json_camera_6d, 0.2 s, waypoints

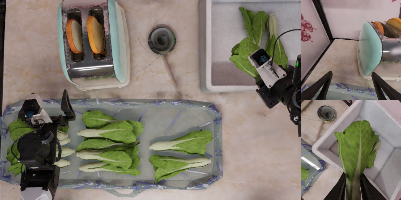R 304 -65 761, -16 -40 90, 77 -63 -14, 31. L -294 -11 818, -8 -91 40, 99 -10 -4, 94. Camera 953, -3 -4 -100
{"right": {"position": [0.304, -0.065, 0.761], "rotation": [-0.619, -0.670, -0.409, 0.768, -0.625, -0.139], "gripper": 0.031}, "left": {"position": [-0.294, -0.011, 0.818], "rotation": [-0.080, -0.397, -0.914, 0.994, -0.101, -0.043], "gripper": 0.094}}

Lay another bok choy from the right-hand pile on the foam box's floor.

{"right": {"position": [0.381, -0.121, 0.759], "rotation": [-0.373, -0.812, -0.448, 0.926, -0.300, -0.228], "gripper": 0.025}, "left": {"position": [-0.294, -0.011, 0.818], "rotation": [-0.080, -0.397, -0.914, 0.994, -0.102, -0.043], "gripper": 0.094}}
